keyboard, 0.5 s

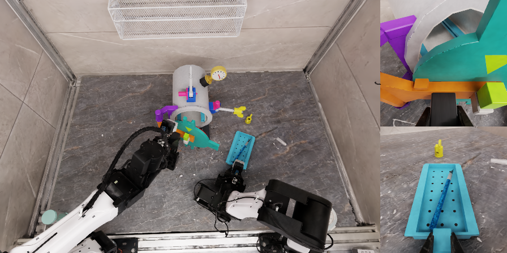R 175 819 234, 37 35 86, 92 0 -40, 18. L -53 635 274, 38 51 77, 90 -1 -44, 24. Camera 838, 0 89 45, 100 0 0

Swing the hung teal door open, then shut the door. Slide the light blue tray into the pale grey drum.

R> a4 r32 s4 k2 l2 x14 L> d5 f5 s15 k2 e12 x11
